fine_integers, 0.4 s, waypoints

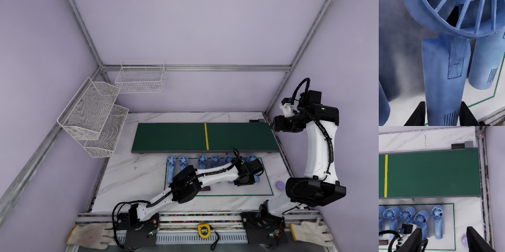R 340 -366 323, 49 4 -87, -1 -100 -6, 55. L 181 -252 44, 11 -39 -91, -2 -92 39, 35. Camera -118 64 894, 63 -1 -78, -1 -100 1
33969,-36643,32297,-29898,397,-7810,5498,18148,-25244,4391,27344,-11,1539,3523

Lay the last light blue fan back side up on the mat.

34526,-37607,32369,-30318,107,-8408,5592,19147,-24759,3526,27573,-190,1532,2153
